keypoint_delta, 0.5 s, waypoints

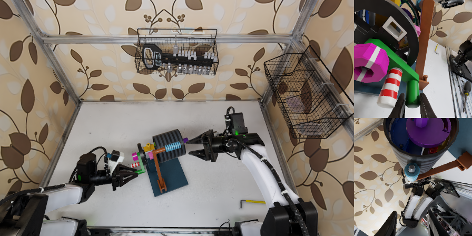R 39 646 379, -91 39 13, 23 75 -62, 39. L -191 780 339, 95 23 23, 30 -39 -87, 17. Camera 901, -1 78 63, 100 2 0

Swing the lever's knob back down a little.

R500500500499497503501504497 L494522518498504503500501495
